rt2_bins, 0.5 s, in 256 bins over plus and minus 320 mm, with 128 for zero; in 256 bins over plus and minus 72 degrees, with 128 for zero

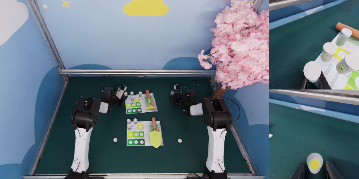R 568 -227 17, 83 37 -41, 41 -91 0, 37. L 547 121 18, 66 -59 -45, -66 -75 1, 19. Camera -129 64 895, 65 -1 -76, 0 -100 1

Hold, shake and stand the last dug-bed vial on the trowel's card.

0 128 128 128 128 128 128 153 128 128 128 128 128 128 240
